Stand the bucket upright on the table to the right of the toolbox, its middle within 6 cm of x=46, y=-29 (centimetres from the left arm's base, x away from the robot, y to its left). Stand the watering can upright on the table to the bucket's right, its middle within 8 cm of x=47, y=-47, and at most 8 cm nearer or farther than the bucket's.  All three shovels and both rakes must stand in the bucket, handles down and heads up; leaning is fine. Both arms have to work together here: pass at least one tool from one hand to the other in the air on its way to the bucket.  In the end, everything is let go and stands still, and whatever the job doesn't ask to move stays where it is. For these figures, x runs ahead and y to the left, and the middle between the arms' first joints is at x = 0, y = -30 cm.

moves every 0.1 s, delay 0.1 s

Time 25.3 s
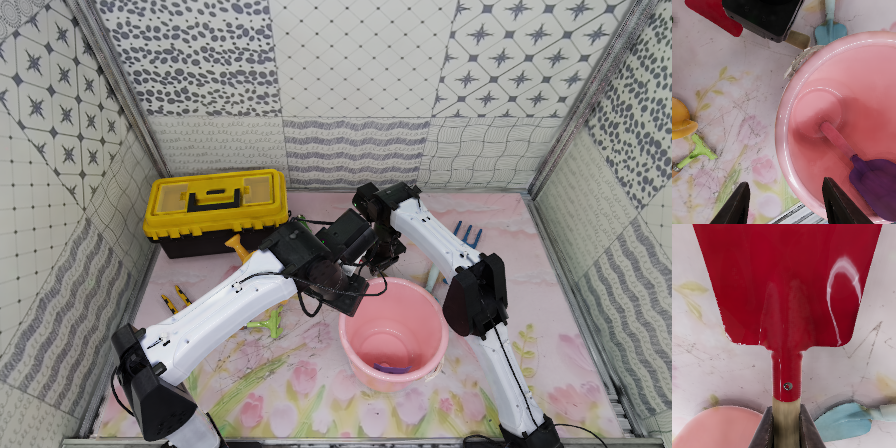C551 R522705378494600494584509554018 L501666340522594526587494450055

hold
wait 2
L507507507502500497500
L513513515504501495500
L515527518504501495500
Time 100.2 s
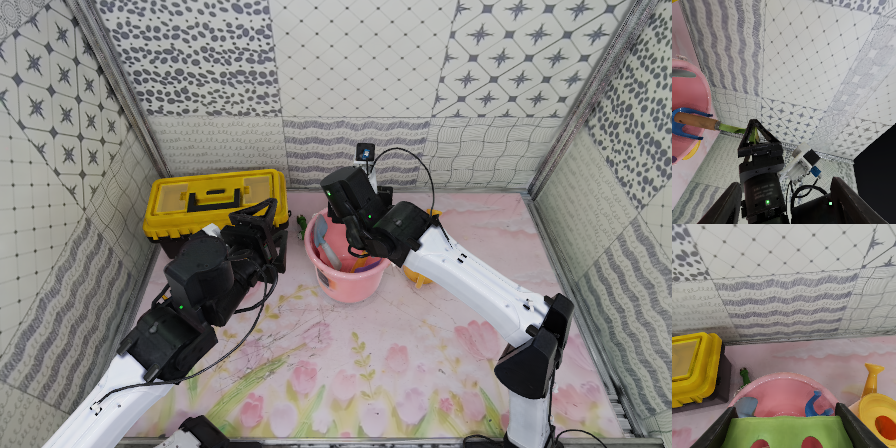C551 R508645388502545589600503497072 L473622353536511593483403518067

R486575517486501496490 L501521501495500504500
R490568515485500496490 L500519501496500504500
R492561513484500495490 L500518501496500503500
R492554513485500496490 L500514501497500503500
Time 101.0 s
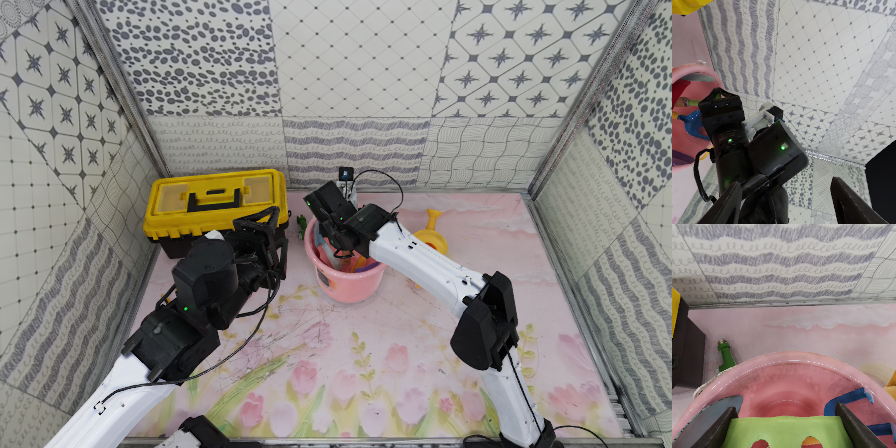C551 R504674398507562578600495496072 L473629354535518592487404524067

R497533504494501498490
R498526500496500499490
R498523500496500499490
R498523500496500498490
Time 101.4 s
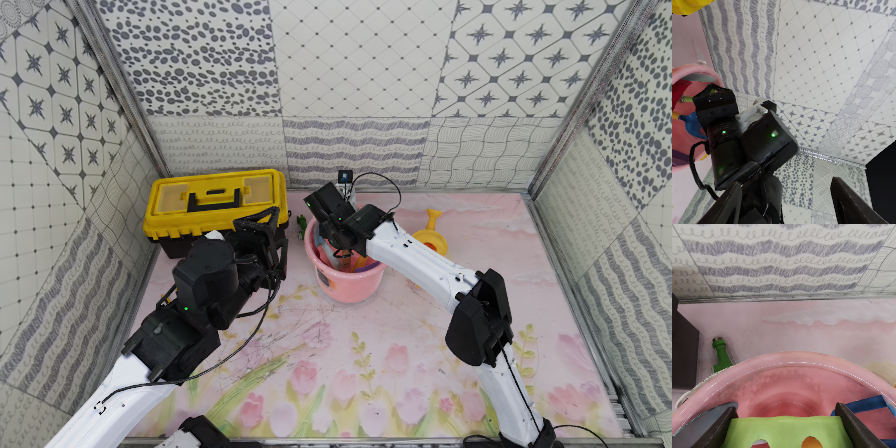C551 R504678399507564577600494496072 L473629354535518592487404524067

R497516500497500499490
R497515500497501499490
R497515500497501499490
R498515501497501499490
R499511500
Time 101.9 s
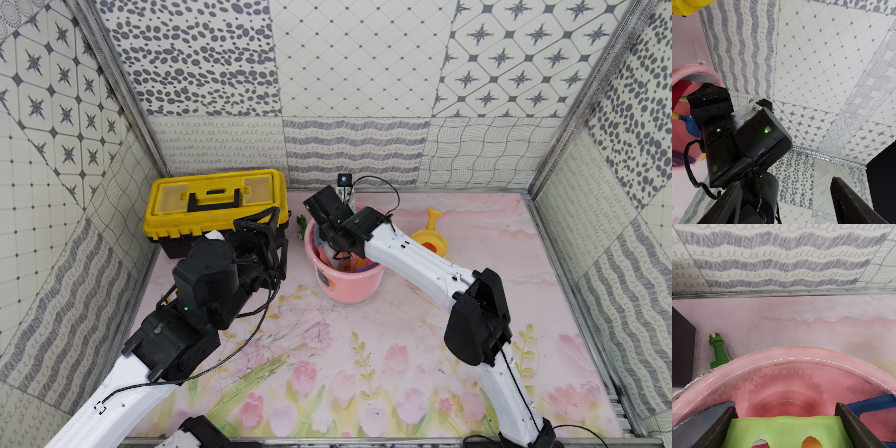C551 R504681400508565576600493495072 L473629354535518592488404524067

R500505499
R500498499
R500497499
R501498500
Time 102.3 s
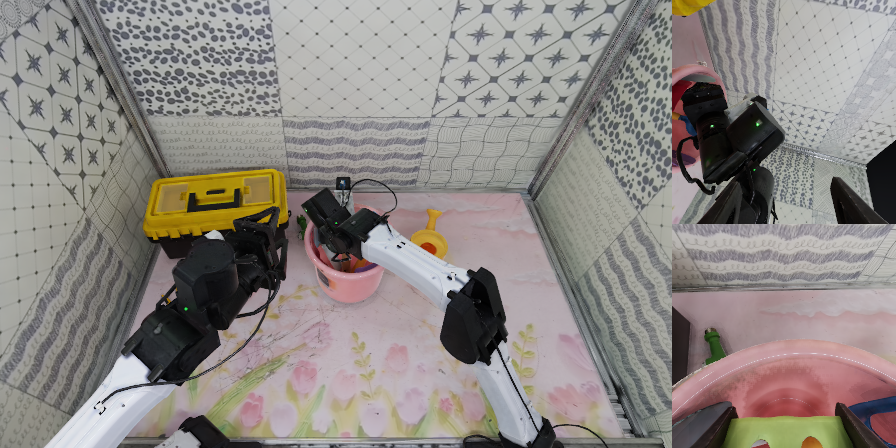C551 R503682400508566575600493495072 L473629354535518592488404524067

hold
hold
R500499499500499500516
R500499499500499500516
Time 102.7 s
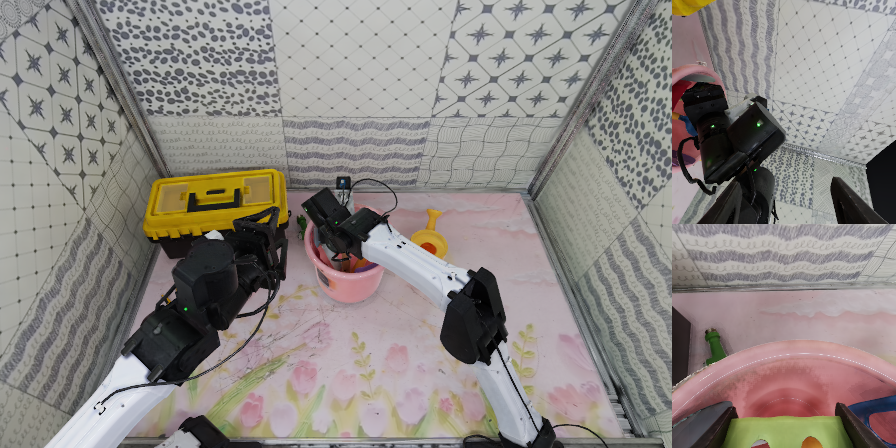C551 R503682399508566575600493495072 L473629354535518592488404524067

R500499500500500500515
hold
hold
hold
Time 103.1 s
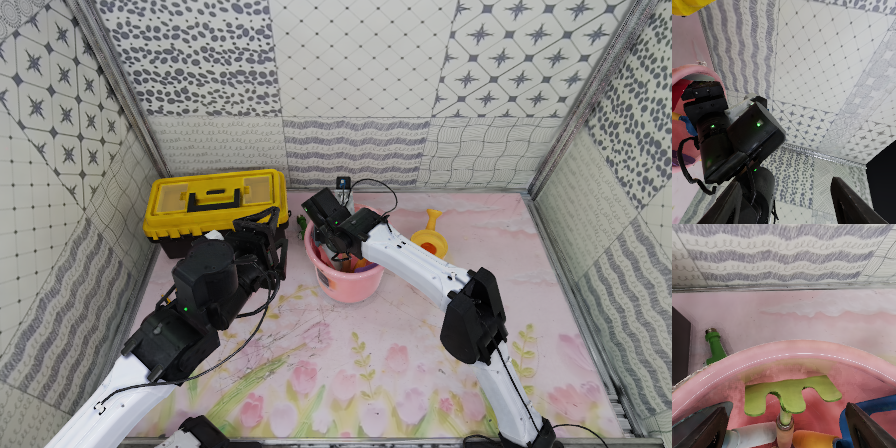C551 R503682399508566575600493495087 L473629354535518592488404524067

R504495492498500498500
R508490483496501496500
R511473474497502496500
R511454467499502498500
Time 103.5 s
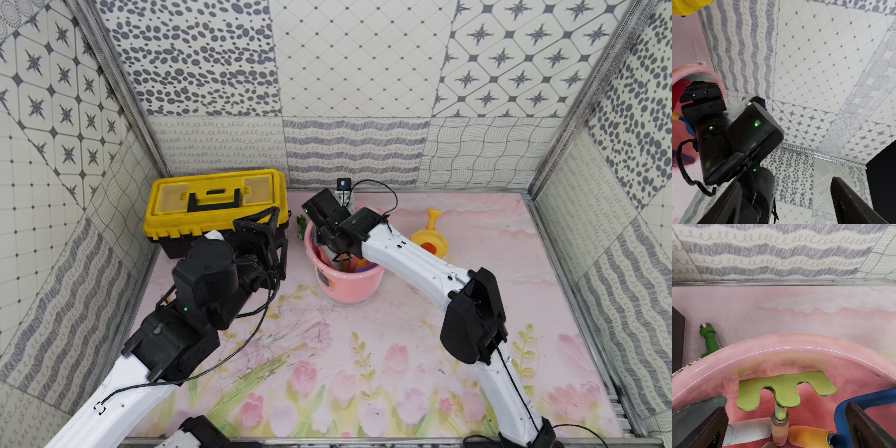C551 R505683397511569572599489495087 L473628354536518592488404524067

R517438457
R526428449503501501500
R539428444503502500500
R548437440501503498500
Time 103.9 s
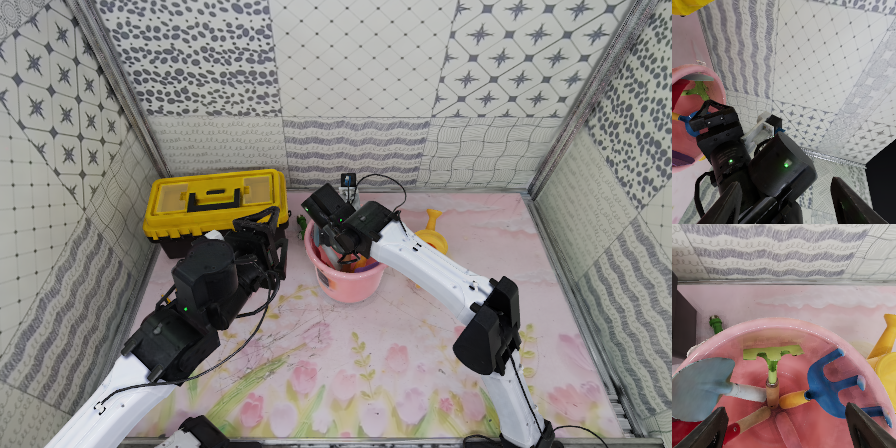C551 R509664384508568573600492496087 L473628354536518592488404523067

R549449441500503497500
R548458442499502496500
R539467452500501497500
R532472462502500499500
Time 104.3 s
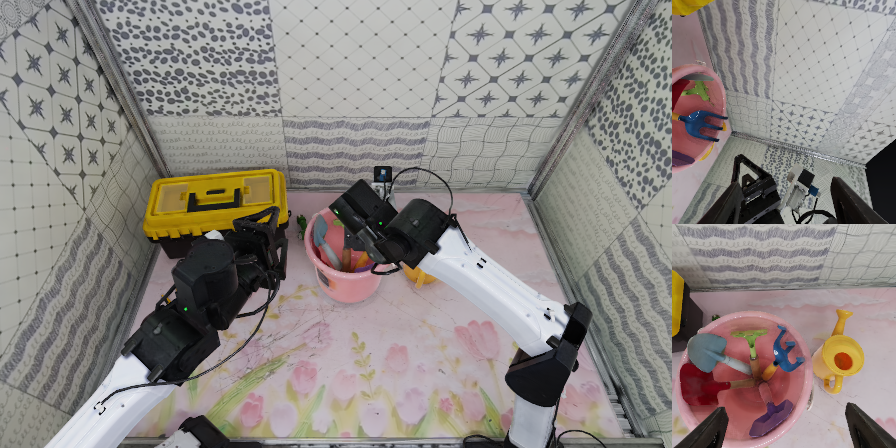C551 R522646367507567574600495496087 L473628354536518592488404523067

R521485477
R513496488501501497500
R506503496500502496500
R504505497500502496500
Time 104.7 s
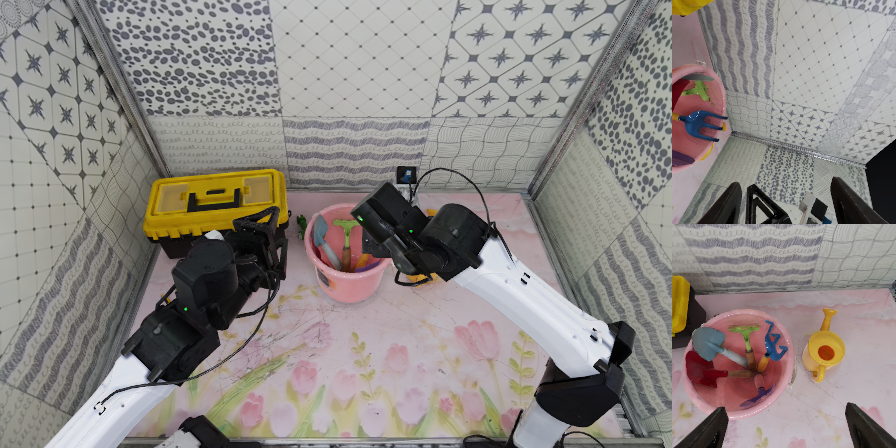C551 R526640362505566575600497496087 L473628354536518592488404523067

R503505497500501496500
R502505498500501497500
R502504498500501497500
R502502499
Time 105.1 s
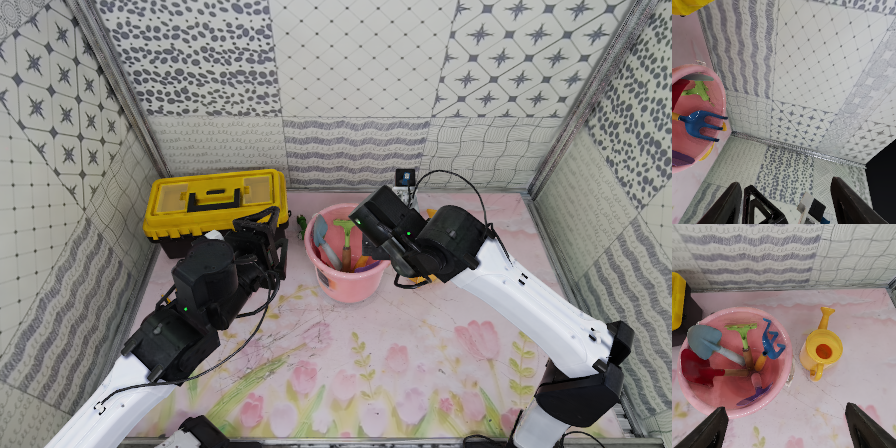C551 R527642361507566575600494495087 L473628354536518592488404523067

hold
hold
hold
hold
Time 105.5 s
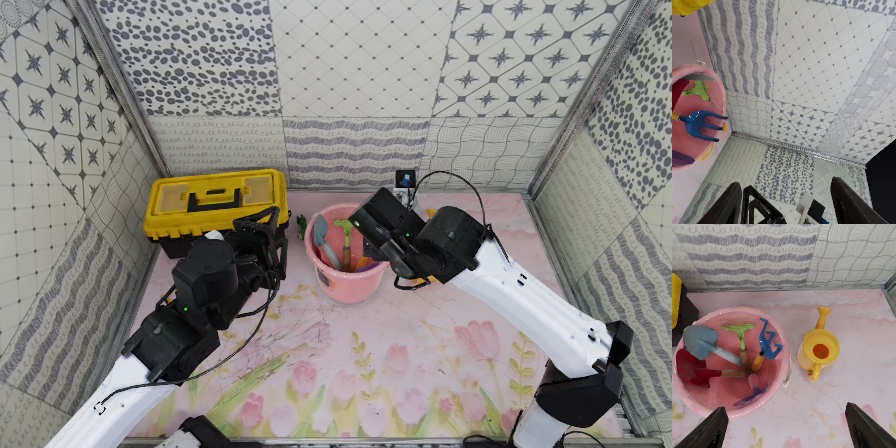C551 R527642361508565575600493495087 L473628354536518592488404523067

hold
hold
hold
hold
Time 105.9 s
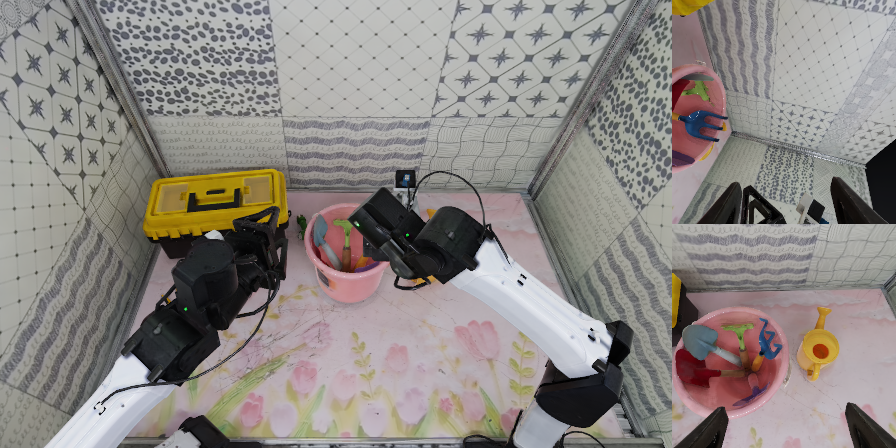C551 R527642361508565575600493495087 L473628354536518592488404523067

hold
hold
hold
hold
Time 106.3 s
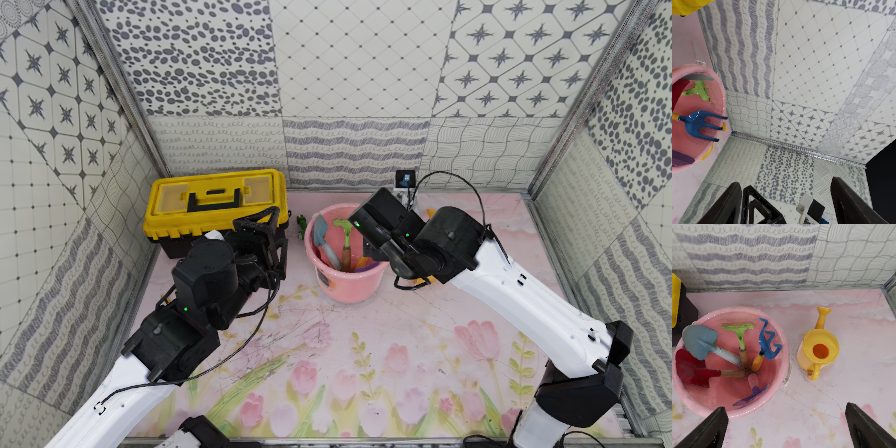C551 R527642361508565575600493495087 L473628354536518592488404523067

hold
hold
hold
hold
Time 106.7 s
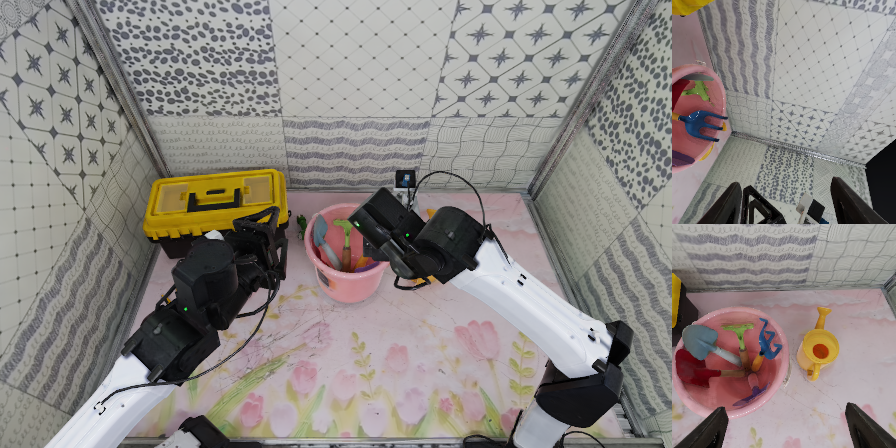C551 R527642361508565575600493495087 L473628354536518592488404523067

done
